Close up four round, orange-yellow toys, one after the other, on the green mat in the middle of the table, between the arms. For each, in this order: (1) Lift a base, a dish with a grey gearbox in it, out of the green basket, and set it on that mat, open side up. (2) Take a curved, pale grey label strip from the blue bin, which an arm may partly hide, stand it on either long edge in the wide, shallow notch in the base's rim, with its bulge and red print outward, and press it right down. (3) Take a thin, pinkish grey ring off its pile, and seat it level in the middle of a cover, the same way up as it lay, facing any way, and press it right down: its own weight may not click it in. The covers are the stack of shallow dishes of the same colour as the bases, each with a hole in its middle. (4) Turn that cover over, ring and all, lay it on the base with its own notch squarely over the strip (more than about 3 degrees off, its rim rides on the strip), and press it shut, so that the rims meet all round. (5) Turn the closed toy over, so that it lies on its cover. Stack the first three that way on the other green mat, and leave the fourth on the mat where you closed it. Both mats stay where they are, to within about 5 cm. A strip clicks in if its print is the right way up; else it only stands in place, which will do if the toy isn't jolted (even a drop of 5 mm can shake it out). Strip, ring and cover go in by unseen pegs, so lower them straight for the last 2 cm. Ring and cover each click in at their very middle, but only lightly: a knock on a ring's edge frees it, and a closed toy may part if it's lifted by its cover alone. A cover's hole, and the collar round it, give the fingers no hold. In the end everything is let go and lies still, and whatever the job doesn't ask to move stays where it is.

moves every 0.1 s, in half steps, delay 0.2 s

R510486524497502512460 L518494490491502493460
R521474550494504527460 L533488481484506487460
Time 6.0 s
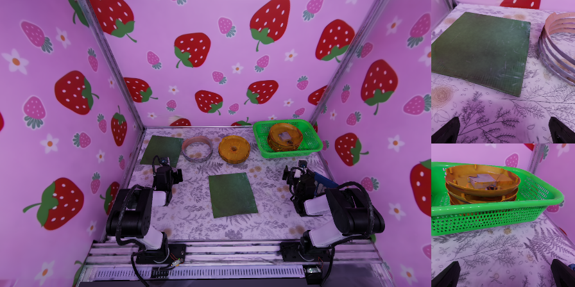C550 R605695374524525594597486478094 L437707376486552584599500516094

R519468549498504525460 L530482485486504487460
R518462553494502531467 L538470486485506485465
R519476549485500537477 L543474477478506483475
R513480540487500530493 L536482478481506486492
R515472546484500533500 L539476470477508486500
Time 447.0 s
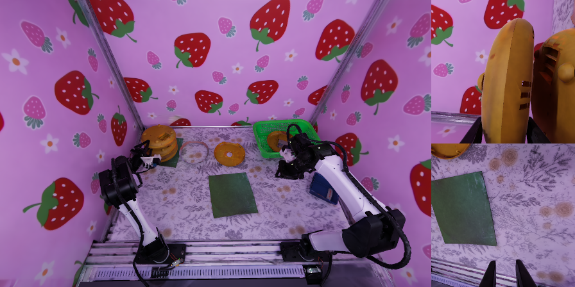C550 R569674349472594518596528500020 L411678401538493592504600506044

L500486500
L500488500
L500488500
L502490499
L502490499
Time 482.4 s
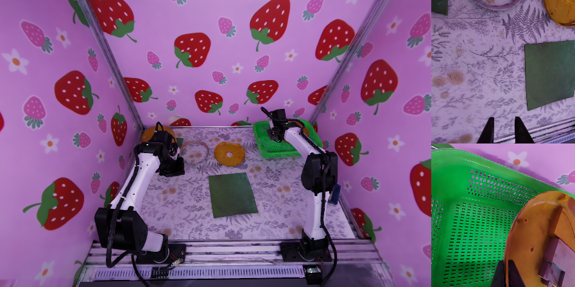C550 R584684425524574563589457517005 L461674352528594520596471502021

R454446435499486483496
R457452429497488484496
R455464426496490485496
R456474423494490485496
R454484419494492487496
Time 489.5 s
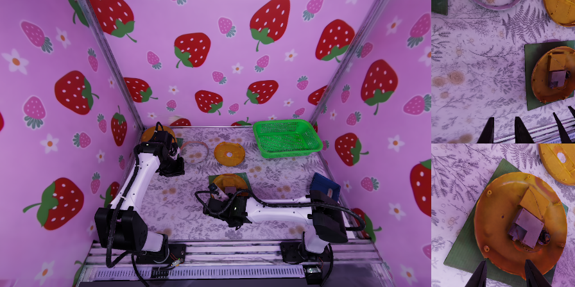C550 R511695330491580560579469553039 L461674352528594520596471502021

R560480483474508505500
R566480491476510504500
R583476495474514505500
R564476496481512506500
R561482495481512506500
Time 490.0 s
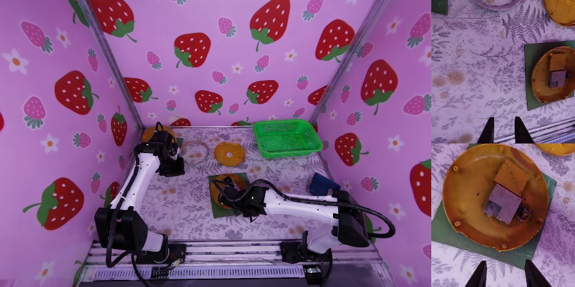C550 R526691329496588548584477549039 L461674352528594520596471502021

R566490498479512502500
R581494500477516501500
R562488502484512503500
R558490499486510502500
R564494501485512500500
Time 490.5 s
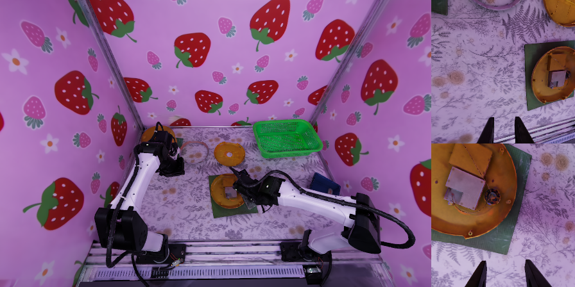C550 R541689332502592538590482539039 L461674352528594520596471502021

R579498505481516497500
R562496502485512500500
R559496501485510500500
R564498501485512500500
R579498505484518498500
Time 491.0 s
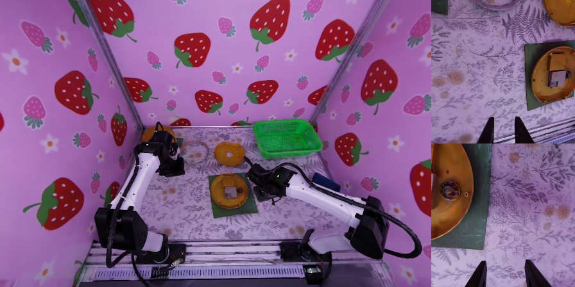C550 R554689335510595530594481528039 L461674352528594520596471502021

R557496501489512500500
R556496498487510501500
R560498498487512501500
R578500504487520499500
R556498498490512502500
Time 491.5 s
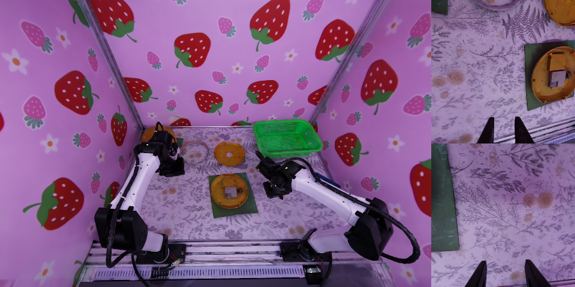C550 R568690338517596520596479516039 L461674352528594520596471502021

R553498497490512502500
R558500499488514503500
R575502502486520504500
R553500501490512502500
R548502501491512504500
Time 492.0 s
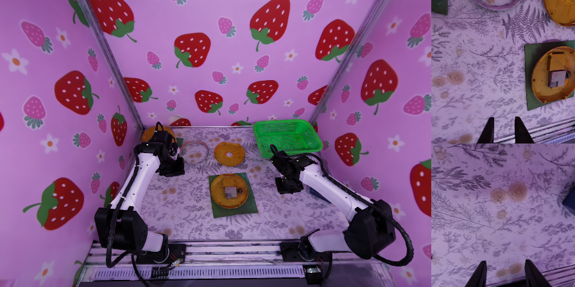C550 R584691340522597511597477501039 L461674352528594520596471502021

R552500504492512506500
R573500508490522507500
R553498508493514505500
R547494513497512508500
R553492516499514509500
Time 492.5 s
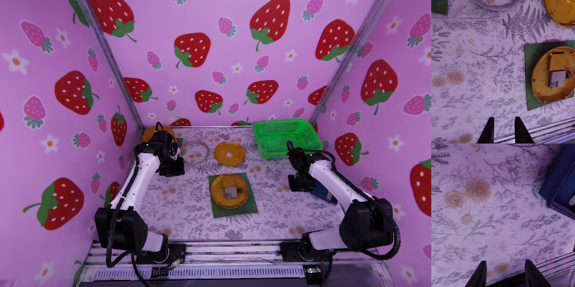C550 R599693340525597499596476486039 L461674352528594520596471502021

R572492521500520511500
R554492518502514510500
R550492520505510511500
R553492523507512512500
R571494528508518514500
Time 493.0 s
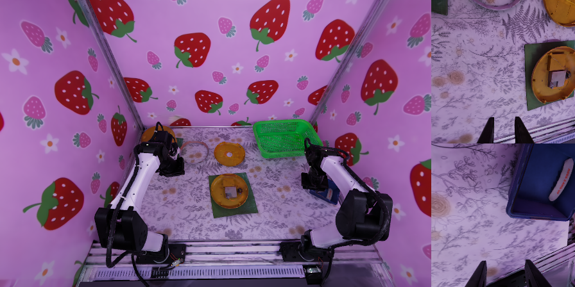C550 R612694341522597491593476472039 L461674352528594520596471502021

R553494527509512511500
R551496528511510510500
R558496527514510512500
R569496529514514513500
R559494527515510509500
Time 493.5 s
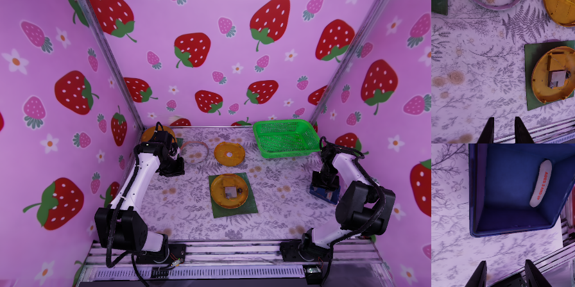C550 R625695342516598488589480460039 L461674352528594520596471502021

R546494526515506509500
R537494525515502509500
R539494525515504509500
R537494521516504506500
R528492520515502504500
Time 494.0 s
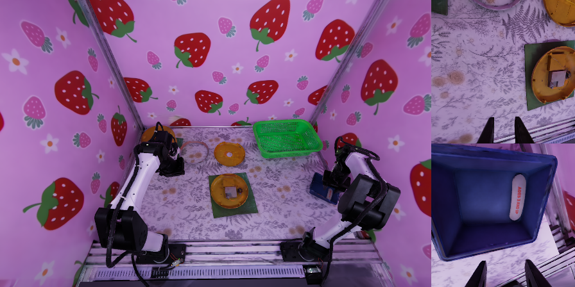C550 R636696342511599489585485450039 L461674352528594520596471502021

R523490523515500504500
R521490524512500503500
R521490524512500503500
R520490522512500503500
R521490519512500503500
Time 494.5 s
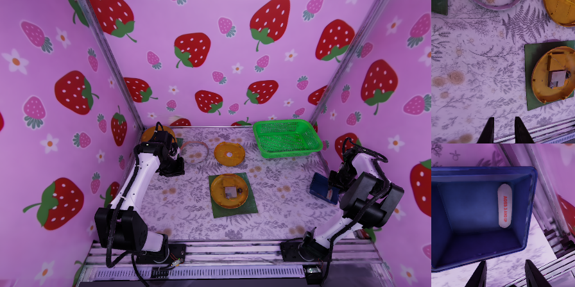C550 R642697342508599490583488446039 L461674352528594520596471502021

R518490521512498503500
R511490521512498503500
R505488522512496502500
R505488522512496502500
R505488522512496502500
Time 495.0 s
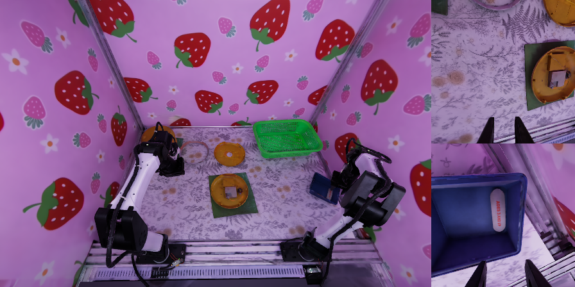C550 R644698342508599490582488444039 L461674352528594520596471502021

R505488522512496502500
R503490518509498501500
R502494510506498499500
R500496504
hold
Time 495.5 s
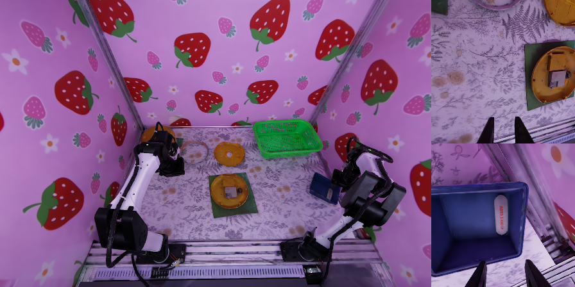C550 R645696344507600494583491445039 L461674352528594520596471502021

hold
hold
hold
R505518507497500493470
R508536514492500486470
R509554511489500485484
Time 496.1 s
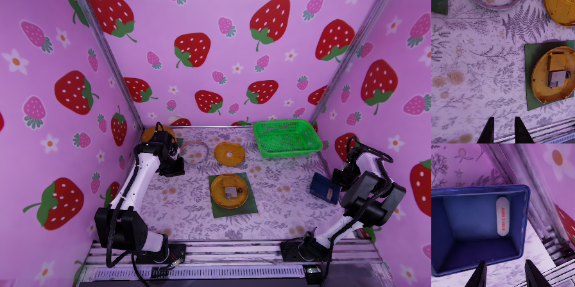C550 R645696345507600495583492446039 L461674352528594520596471502021

R508570503486500488500
R507558495488502492500
R509550492492504492500
R510542493495504493500
R507544491494502496500
